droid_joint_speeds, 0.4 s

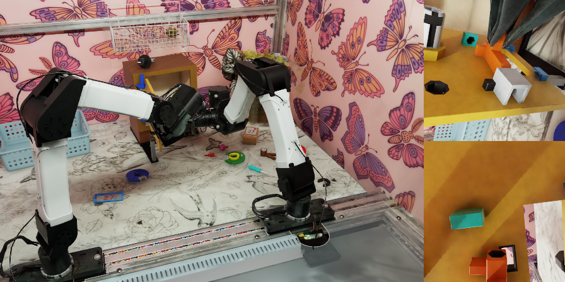R joints 15 120 55 59 -62 91, 406 -41 144, 23 97 -4, -13 -1 -99, 12. L joints -66 98 70 -26 -56 23, 290 -3 193, 89 4 -46, -42 -33 -84, 3. Camera -685 148 715, 82 -26 -51, -30 -95 0

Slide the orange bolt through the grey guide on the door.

[0.00, 0.03, 0.00, 0.15, -0.01, -0.07, 1.00, 0.00, 0.00, 0.00, 0.00, 0.00, 0.00, 0.98]
